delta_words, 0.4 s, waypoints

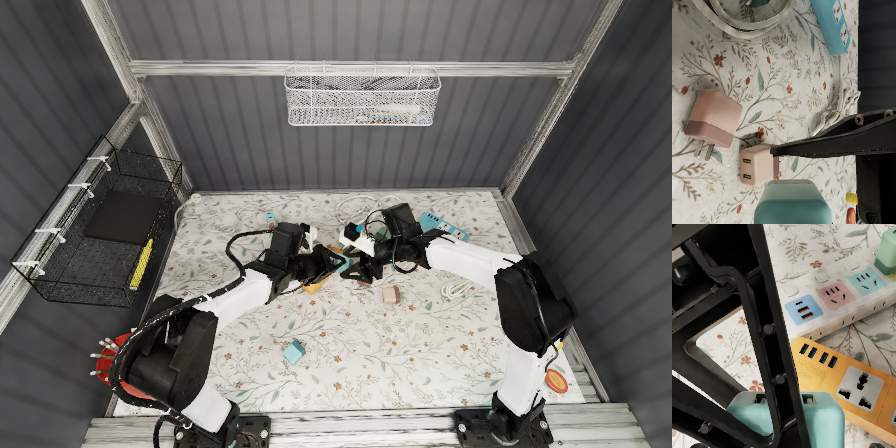R 29 729 466, -84 54 4, 11 10 99, 66. L 7 721 464, 75 51 41, 56 -83 2, 26. Camera 874, 0 77 64, 100 0 0

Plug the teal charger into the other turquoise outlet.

R right 27 up 15 near 3 tipaway 0 open 1 L left 2 up 1 near 1 ccw 1 close 25
